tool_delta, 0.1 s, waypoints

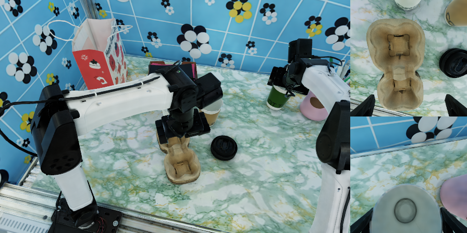R 410 613 615, 26 79 56, 91 -1 -41, 87. L 18 578 365, 4 99 15, 97 -7 23, 94. Camera 728, -1 80 60, 100 1 0

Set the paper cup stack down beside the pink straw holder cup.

R495507501498498501497 L503485505510503498501
